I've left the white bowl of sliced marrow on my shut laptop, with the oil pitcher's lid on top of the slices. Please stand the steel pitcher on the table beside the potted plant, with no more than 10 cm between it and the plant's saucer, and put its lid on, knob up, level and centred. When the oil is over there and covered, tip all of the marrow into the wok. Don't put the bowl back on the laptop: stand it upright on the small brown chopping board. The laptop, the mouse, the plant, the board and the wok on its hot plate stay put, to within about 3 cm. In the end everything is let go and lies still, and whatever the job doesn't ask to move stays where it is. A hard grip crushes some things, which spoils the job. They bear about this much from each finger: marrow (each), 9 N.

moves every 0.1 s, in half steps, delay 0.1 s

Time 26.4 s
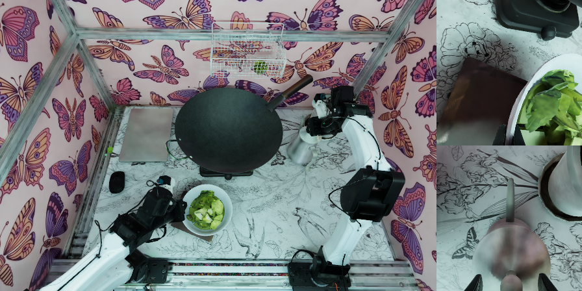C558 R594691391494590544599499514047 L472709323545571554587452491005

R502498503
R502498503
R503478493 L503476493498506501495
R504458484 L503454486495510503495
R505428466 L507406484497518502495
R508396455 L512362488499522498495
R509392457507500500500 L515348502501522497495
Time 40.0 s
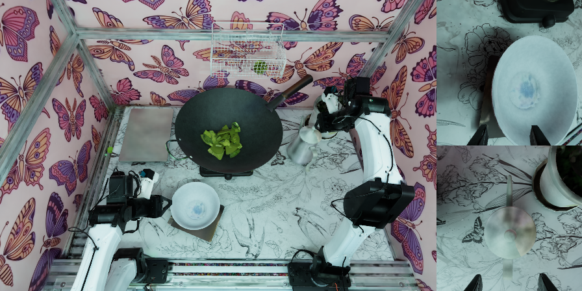C558 R595675383495589545599499514047 L456704323555572542584451475037

hold
hold
hold
hold
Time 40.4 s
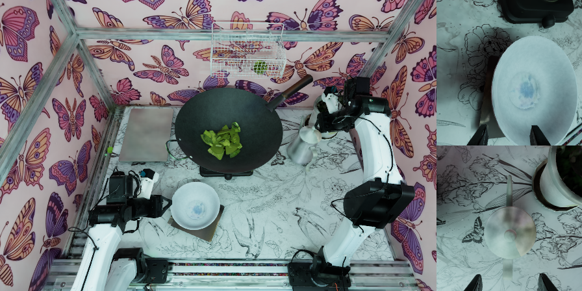C558 R595675383495589545599499514047 L456704323555572542584451475037

hold
hold
hold
hold
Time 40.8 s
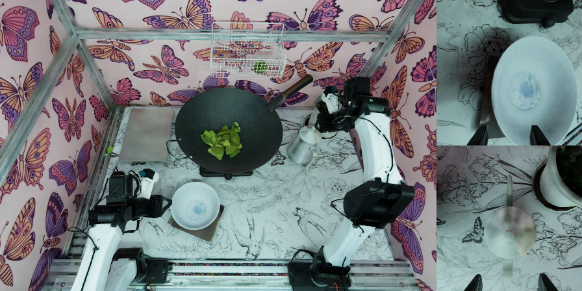C558 R595675383495589545599499514047 L456704323555572542584451475037

hold
hold
hold
hold
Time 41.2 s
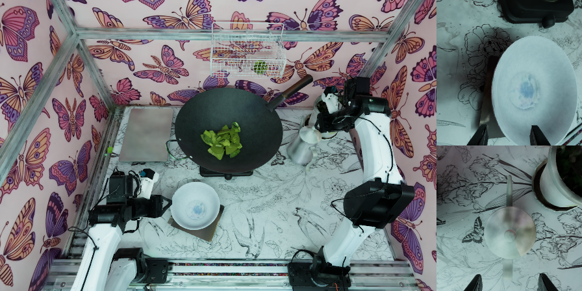C558 R595675383495589545599499514047 L456704323555572542584451475037

done
